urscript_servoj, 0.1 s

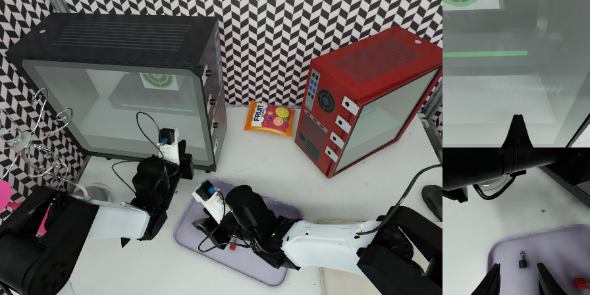R joints 50 109 53 25 -13 2, 291 108 85, 36 79 -50, 86 -49 -14, 39. L joints -20 106 40 60 -11 -1, 470 169 151, 98 -16 -12, -16 -99 0, 0. Camera 2 -2 725, 62 9 -78, 5 -100 -8
servoj([0.8738, 1.9052, 0.9300, 0.4445, -0.2224, 0.0305]) # right
rq_move(148) # right
servoj([-0.3438, 1.8566, 0.7060, 1.0461, -0.1852, -0.0180]) # left
rq_move(255) # left

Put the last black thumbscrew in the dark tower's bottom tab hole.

servoj([0.8971, 1.9495, 0.9468, 0.3946, -0.1611, -0.0658]) # right
rq_move(151) # right
servoj([-0.3428, 1.8654, 0.7186, 1.0426, -0.1869, -0.0166]) # left
